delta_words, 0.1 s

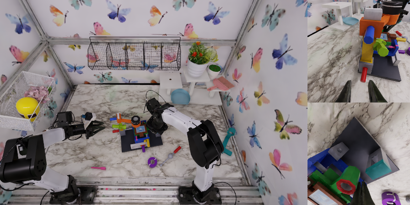R 7 788 437, -20 97 13, 81 24 -53, 0. L -286 749 443, 85 34 40, 42 0 -91, 29. Camera 881, 1 77 63, 100 -1 0

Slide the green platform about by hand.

R left 10 up 8 away 7 tipaway 1 tipleft 2 L right 0 tipaway 0 close 1
